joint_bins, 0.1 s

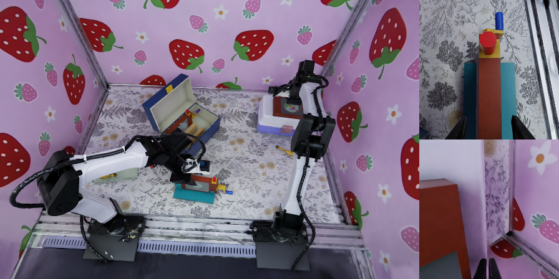R joints -9 133 124 -47 -2 -92, 577 -396 147, 56 -7 -83, 82 -10 56, 4. L joints -49 81 54 -39 22 43, 157 21 125, -5 -54 -84, -99 12 -2, 43. Camera -194 -42 911, 56 1 -83, 4 -100 1

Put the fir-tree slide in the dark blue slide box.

128 122 118 133 128 128 10 128 128 128 128 128 128 121
